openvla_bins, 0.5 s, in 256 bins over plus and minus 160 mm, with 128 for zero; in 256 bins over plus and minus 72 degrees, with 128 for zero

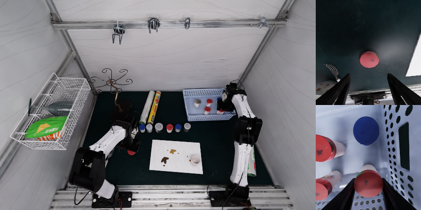R 463 32 1052, 5 39 92, 99 12 -11, 52. L -167 262 871, 0 64 77, 97 20 -16, 81. Camera 905, -1 -62 -78

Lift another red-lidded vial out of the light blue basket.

128 105 100 133 129 127 114 128 144 149 128 129 128 222
